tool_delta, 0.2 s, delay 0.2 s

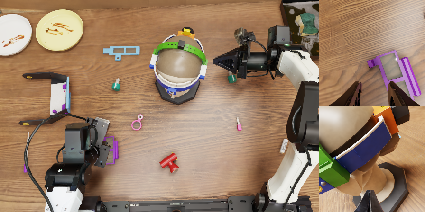R 162 751 407, -95 26 17, 28 49 83, 0. L -213 809 160, -1 88 48, 96 15 -26, 29. Camera 888, -3 94 33, 100 3 0

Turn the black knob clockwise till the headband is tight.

R500500500 L503491508490485468501
